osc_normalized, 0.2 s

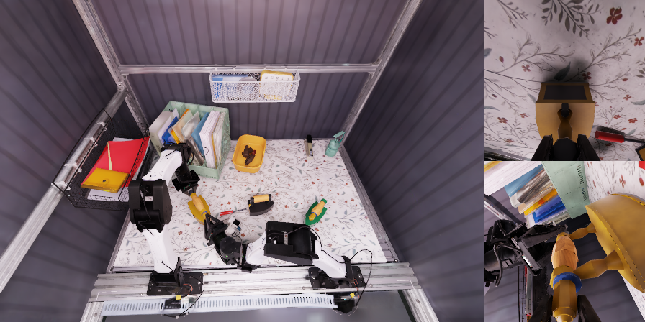R 215 190 99, 84 55 -1, -24 35 -91, 19. L 342 272 103, -14 -8 -99, 54 -84 -1, 21. Camera -118 57 883, 63 -2 -78, -4 -100 0

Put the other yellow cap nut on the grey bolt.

[-0.003, 0.001, -0.006, -0.011, -0.003, 0.003, 0.18, -0.005, -0.003, 0.001, -0.004, 0.006, 0.001, 0.78]
